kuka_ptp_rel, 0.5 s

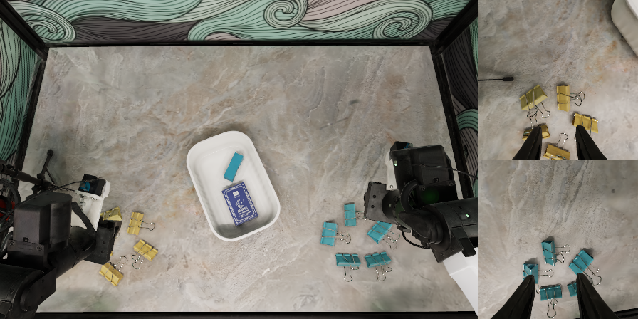R joints 8 76 61 -58 6 18, 277 -282 134, 30 -7 -95, -19 -98 2, 39. L joints -8 57 45 -53 2 4, 230 263 128, 42 -10 -90, -23 -97 1, 36. Camera 166 -4 753, 30 1 -95, 0 -100 -1

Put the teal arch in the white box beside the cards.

R: PTP_REL {A1 -3.35, A2 -1.44, A3 -1.14, A4 0.27, A5 -1.19, A6 -4.25}
R: GRIP(39.1)
L: GRIP(36.4)
